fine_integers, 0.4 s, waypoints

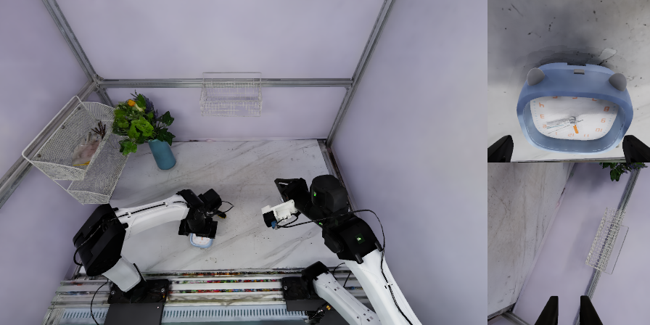R 225 -178 353, 78 48 -40, 22 38 90, 17. L 186 105 64, -3 4 -100, -12 -99 -4, 91. Camera -119 -59 882, 63 -2 -77, -2 -100 0
22529,-17766,35278,8681,20213,11857,1658,18626,10480,6434,-30964,1784,433,9107

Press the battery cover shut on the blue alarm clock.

22536,-17762,35293,8678,20190,11877,1672,19080,9986,7337,-31247,1903,-25,9160
